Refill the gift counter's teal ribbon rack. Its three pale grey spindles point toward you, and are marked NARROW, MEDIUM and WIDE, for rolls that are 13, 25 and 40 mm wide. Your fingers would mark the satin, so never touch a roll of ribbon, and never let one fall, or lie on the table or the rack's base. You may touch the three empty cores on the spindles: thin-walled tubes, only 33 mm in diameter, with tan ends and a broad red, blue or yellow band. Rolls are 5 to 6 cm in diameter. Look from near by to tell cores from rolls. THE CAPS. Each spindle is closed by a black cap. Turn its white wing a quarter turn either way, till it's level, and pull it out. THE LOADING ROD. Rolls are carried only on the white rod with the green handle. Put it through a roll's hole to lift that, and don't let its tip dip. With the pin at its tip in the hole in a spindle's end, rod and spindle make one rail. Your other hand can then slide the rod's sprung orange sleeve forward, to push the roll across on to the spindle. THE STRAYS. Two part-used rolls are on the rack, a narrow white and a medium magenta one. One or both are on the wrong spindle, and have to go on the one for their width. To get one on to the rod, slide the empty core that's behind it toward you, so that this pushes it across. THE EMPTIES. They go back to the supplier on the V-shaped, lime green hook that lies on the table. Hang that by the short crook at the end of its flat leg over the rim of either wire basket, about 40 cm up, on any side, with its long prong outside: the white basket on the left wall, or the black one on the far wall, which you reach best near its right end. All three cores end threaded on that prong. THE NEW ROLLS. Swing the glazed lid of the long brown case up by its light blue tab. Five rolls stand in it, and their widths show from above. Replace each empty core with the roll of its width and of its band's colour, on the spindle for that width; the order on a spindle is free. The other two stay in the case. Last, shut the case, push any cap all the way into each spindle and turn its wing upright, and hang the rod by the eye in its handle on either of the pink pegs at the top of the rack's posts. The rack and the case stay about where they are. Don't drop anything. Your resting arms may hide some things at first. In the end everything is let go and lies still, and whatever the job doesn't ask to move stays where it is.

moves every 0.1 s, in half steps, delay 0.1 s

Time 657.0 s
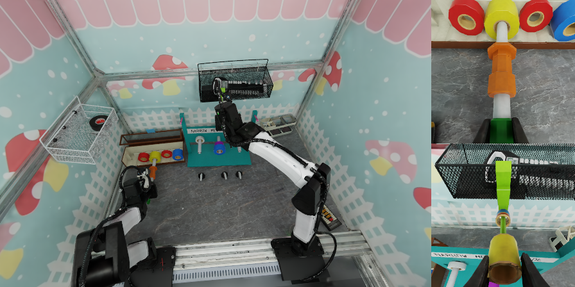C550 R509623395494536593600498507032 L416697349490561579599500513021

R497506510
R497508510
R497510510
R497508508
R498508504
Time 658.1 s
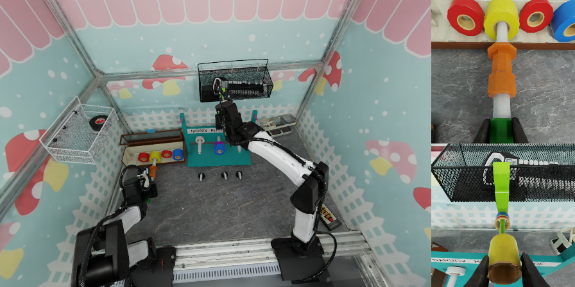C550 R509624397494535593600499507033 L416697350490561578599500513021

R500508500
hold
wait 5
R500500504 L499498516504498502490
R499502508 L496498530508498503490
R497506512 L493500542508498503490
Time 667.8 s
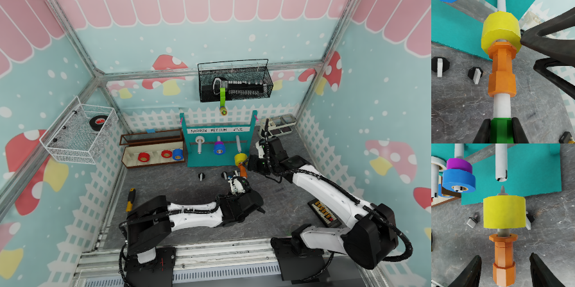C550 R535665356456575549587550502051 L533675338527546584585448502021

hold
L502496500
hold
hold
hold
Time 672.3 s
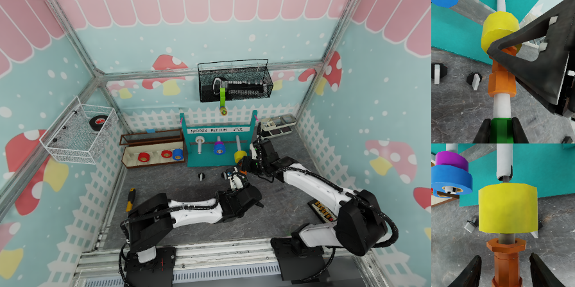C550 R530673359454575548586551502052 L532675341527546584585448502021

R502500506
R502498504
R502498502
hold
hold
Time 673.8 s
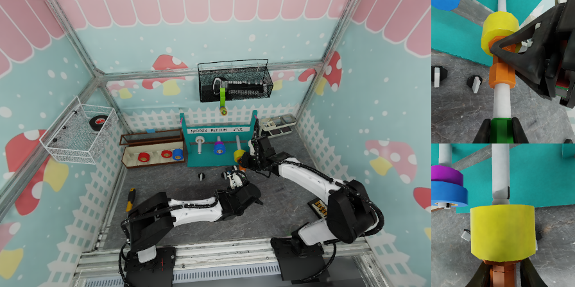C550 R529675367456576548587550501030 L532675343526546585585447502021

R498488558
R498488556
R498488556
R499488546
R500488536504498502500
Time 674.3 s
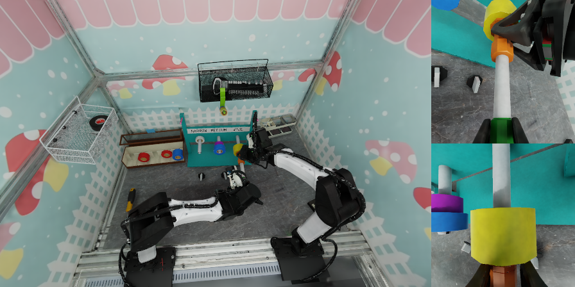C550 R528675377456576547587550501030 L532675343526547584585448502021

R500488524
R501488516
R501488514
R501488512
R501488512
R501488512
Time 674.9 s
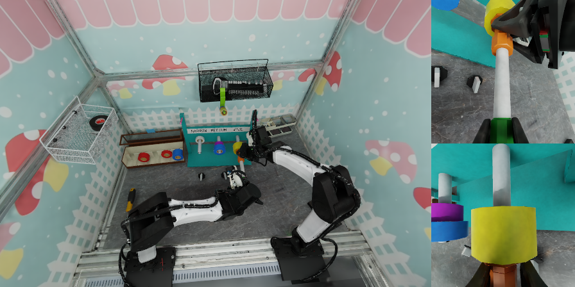C550 R528675379455576547587550501030 L532675343526547584585448502021

R501488512
R499490510
R499490508
R500492506
R500494506
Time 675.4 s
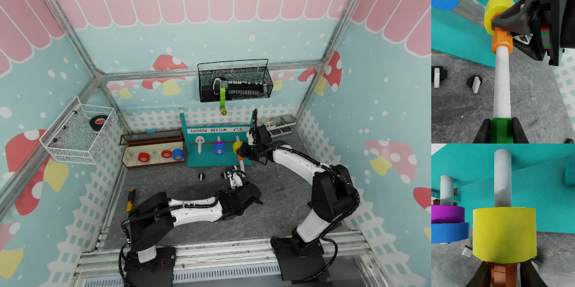C550 R529674380455576547586550502030 L532675343526547584586448502021

R500494504
R500496504
R500496504
R500496504
R500496504
R500496504
R500496504
R500496502
R500496502
R500498502
R500496502
R501490480504502500509
R501484456504502502509
R503488424504502502505
R507494394500502500500
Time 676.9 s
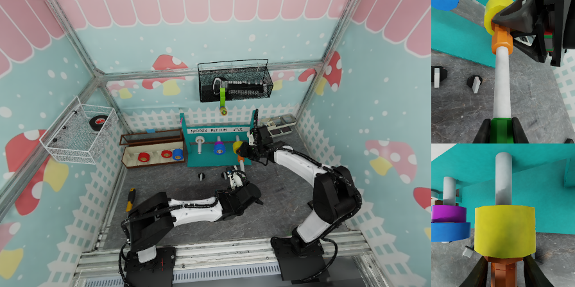C550 R529673379454574549586551503038 L532675343526547584586448502021

R512500387494500498500
R517504391488500495500
R527498400486500493500 L499494486502498496490
R533498396483498491500 L498488472504498494490
R544510407479496491500 L497492456504496496490
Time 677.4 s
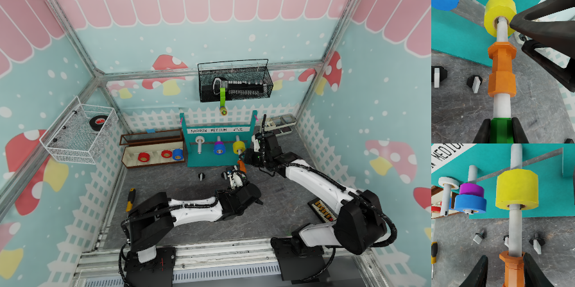C550 R531665366452568555584554506038 L532675343526547584586448502021

R552526419477496488500 L494496439504496496490
R554552442477496488500 L477500424502496504490
R555568456477494486500 L460506413501496510490
R541580463485494485500 L417514418499492520490
R524582468493492482500 L374530429496486532490
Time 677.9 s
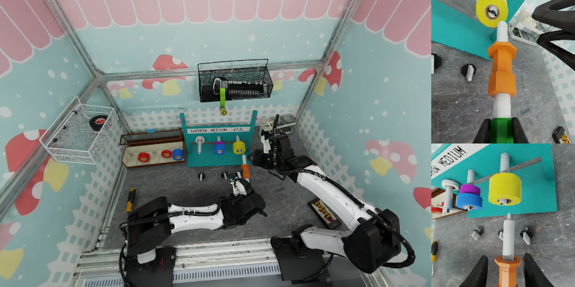C550 R540660362455568558585552505038 L535673334530545584584446499021

R492586467501492478500 L337546443495486544490
R470580474512492475500 L317554453495486550490
R452576475518492473500 L300556466496488554490
R451578479518494471500 L295554478496488554490
R457582483520498469500 L288552496496490554490
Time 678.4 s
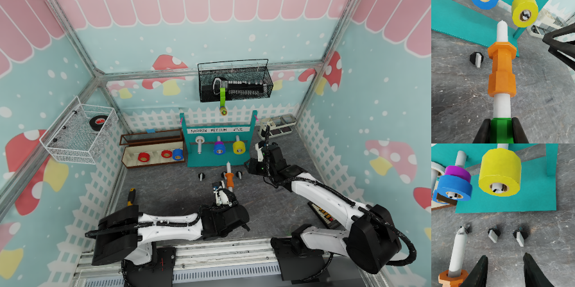C550 R535671359458567562589543514038 L513676325522551583590457502021

R461584485520500469500 L287552504496492556490
R463584485520500467500 L293554508496496556490
R465580488522500467500 L305558507492502556490
R465578486524500468500 L321562508489504551490
R465578484524498466500 L339562509487508547490
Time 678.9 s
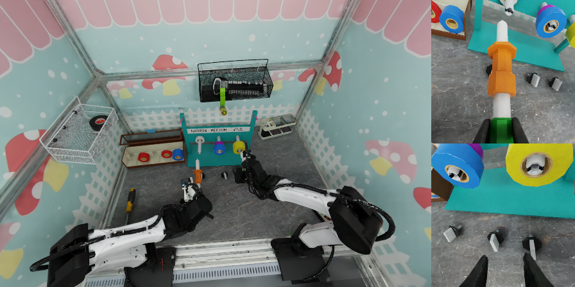C550 R524682359464562570593529522038 L480677331507551586596472509021

R467578482522498465500 L361560509485510541490
R469578480522498465500 L381560510485514537490
R482572477516498469500 L401558507486514531490
R492568475510498471500 L418556504484516525490
R509550479504500476500 L438552502485516519490
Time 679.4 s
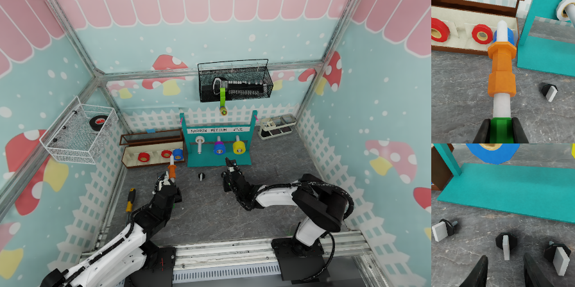C550 R512693358470554578595511529038 L449680339491551585598490516021

R517540479499500480500 L450548501487516513490
R520532477497500482500 L466550502487514509490
R520536475495500482500 L476556504488512505490
R520540473491498481500 L491570509484512501490
R520542471491498481500 L499578514484510499490
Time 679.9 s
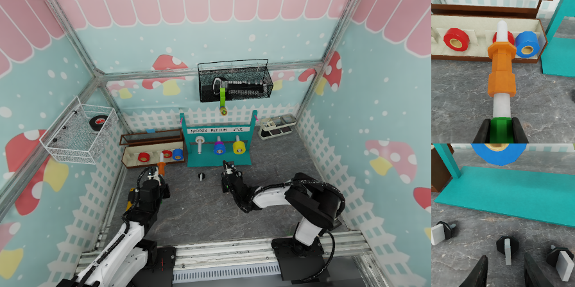C550 R511694358472550582596507528038 L434682345486552584599500516021

R522542473491498483500 L507580511484508497490
R521538479491500485500 L509574509488506495490
R515524489493500489500 L510560499490506495490
R506510494496500494500 L509556491490504495490
R502502498 L509544481490504495490
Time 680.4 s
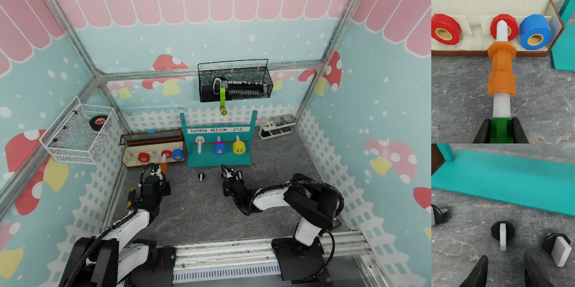C550 R513699355475555579596501529038 L432692351487557581599502514021

L510540475490502495490
R498496502 L510538471490502495490
R498496502 L508540468488502495490
R498496502 L508542466488502495490
R498496502 L508544464486502495490
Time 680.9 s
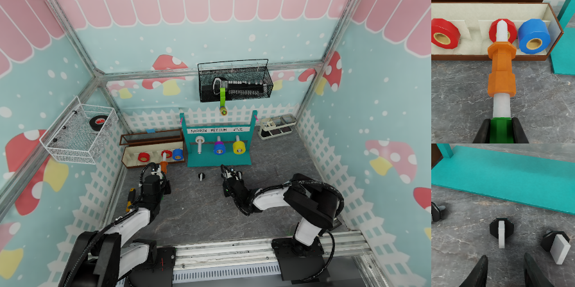C550 R514700355476556579596500529038 L432692352488556582599501513021

R498496502 L508540468486502495490
R498496502 L507524480490500495490
R498496502 L505510490
R498496502 L502506494
R498496502 L502504494
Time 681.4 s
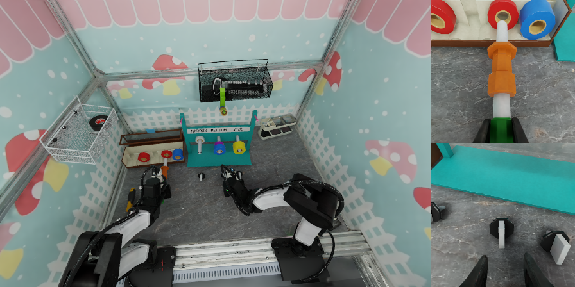C550 R514700355476556579596500529038 L433697349489560579599501513021

L502502496
hold
hold
hold
hold
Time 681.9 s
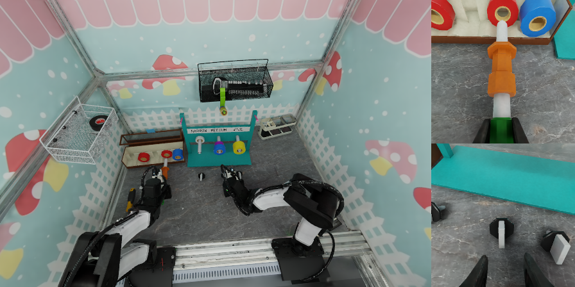C550 R514700355476556579596500529038 L433697348489561578599500513021

R491504515 L499502508502500502490
R484512529502498502500 L499504516
R479522539 L499506522
R481530543 L496502528
R483526539 L496492532506500500490
R484520535 L495482538510500501490
R485510521 L498476536510502501490
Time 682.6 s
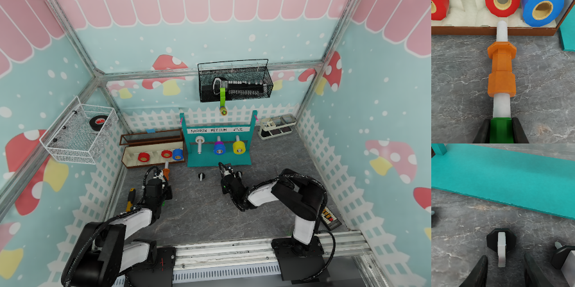C550 R512704361477556579596499529038 L433701348489564576599501513021

R487506513 L498476536510502501490
R492502505 L498474536512502501490
R492502505 L498474536512500501490
R494504504 L498474536512500501490
R496504504 L498472536512500501490
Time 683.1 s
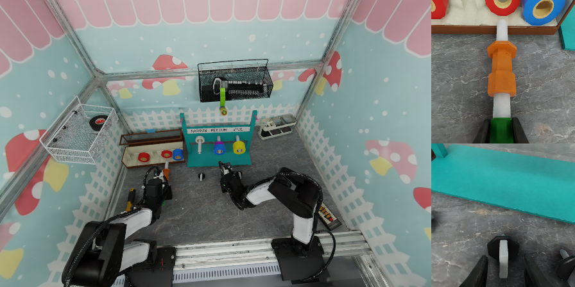C550 R511705363475555580595500530038 L433702348489565575599501513021

R496506504 L498472536512502501490
R498504502 L500472536512502501490
L500472536512502501490
L498472536512502501490
L498472536512502501490
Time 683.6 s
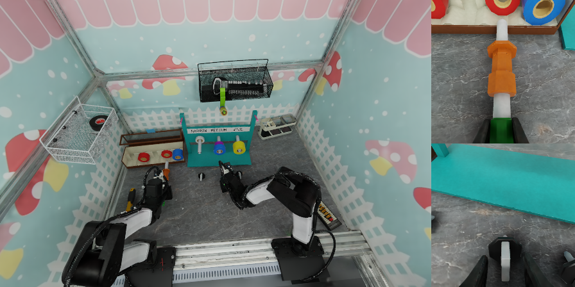C550 R510706363474555579595501531038 L433702348489565575599501513021

L498472536512502501490
L498472536512500501490
L500500500500500500490
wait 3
R500500500500500500462 L500488504506500500490
R500500500500500500462 L501476508510502501490
R500500500500500500484 L501476512510502501490
R502502500500500500494 L499484514506500500490
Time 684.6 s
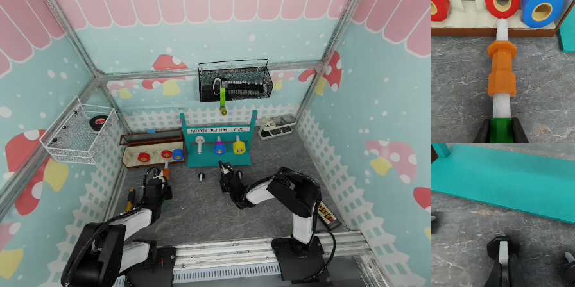C550 R510705363474555579595501531007 L433700348489563577599501513021

R500500500500500500494 L499490514
R500502500500500500494 L499490518
R500476500502502502494 L499490518
R500452500502504506494 L499490518
R496436502506514522494 L499488518
R492418505511524541494 L499488518
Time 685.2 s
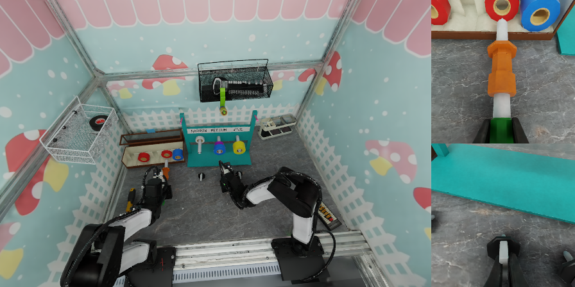C550 R510704363474555579595502530007 L433700349490563577599500513021

R490418505517542569494 L499488514
R490422501520554592494 L497494508
R490420493523558610494
R494422494522560618494
R500428496520558624494
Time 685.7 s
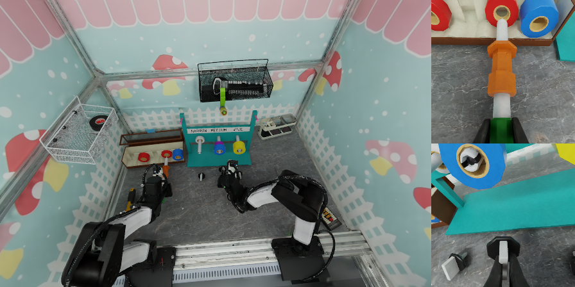C550 R507691364474536590591540510007 L433699351490562578599500513021

R502432494517554627494
R505432492517548629494
R503430492517544629494
R498434494516538621494
R494438494515532611494
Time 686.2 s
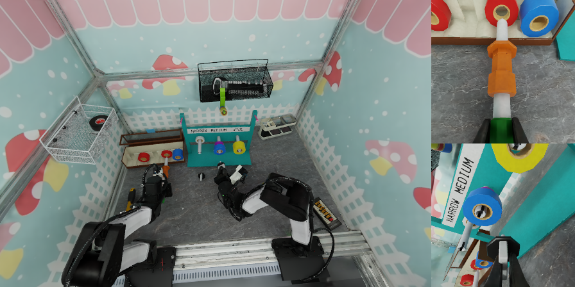C550 R505682363484514598550587496007 L433699351490562578599501513021

R497456508510524583494
R499474520506516559494
R502490528504510532494
R502500528501506516494
R505506520500504506494
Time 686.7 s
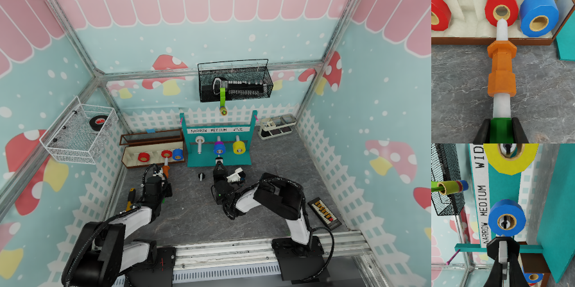C550 R503672365494500600502600500007 L433699351490562578599501513021

R501506510
R498506502
R496506500
R496508500
R496508500
R496506500
R496506500
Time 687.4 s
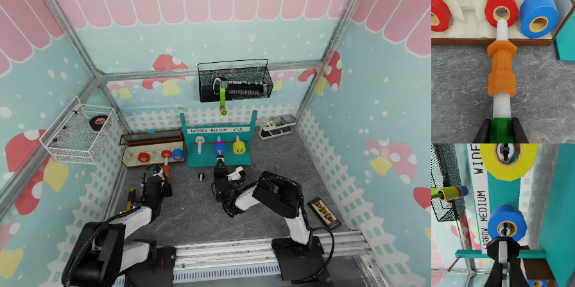C550 R504672368496500600499600500007 L433698351490562578599500513021

R498504500
R498504500
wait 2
R498504504 L500500506
R497504508498496498494 L499498512
R497502510 L499498518
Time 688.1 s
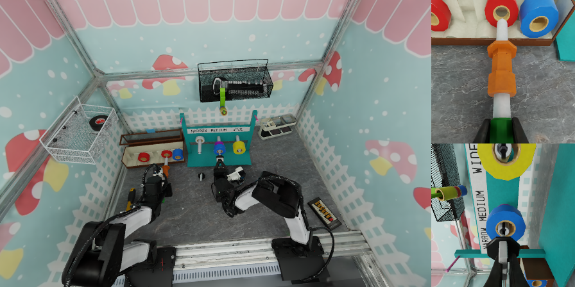C550 R503673368496500600498600500007 L433699351489562578599501513021

R501500514500496500494 L499492522
R501498510 L498492524
R500498506 L498492524
L499492522
L499492520
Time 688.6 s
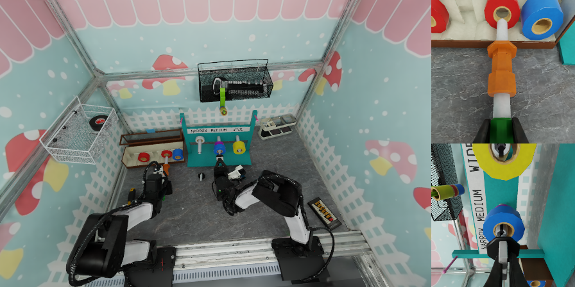C550 R503674370494501600499600499007 L433699354489563577599500513021

L499492516
R500496500 L499494510
R500496500 L500494506
R502496500 L500494504
R502496500 L500494504
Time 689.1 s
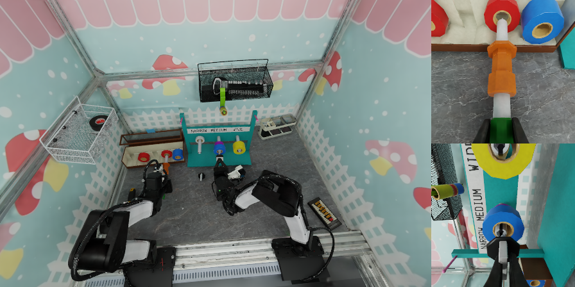C550 R503674370494501600499600499007 L432699356489563577599500513021

L500494504
L502494504
L500496504
L500496502
hold
hold
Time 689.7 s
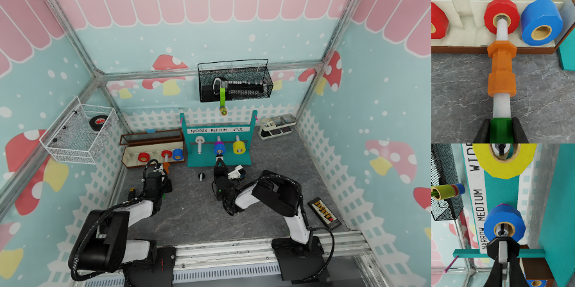C550 R503673370494501600498600499007 L432698356490562578599500513021

hold
R500500504 L500498504
R499500508 L499498510
R499500514 L499498512
R497500518 L497500514
R494502524 L497502508
R494504528 L500502506
R496502528
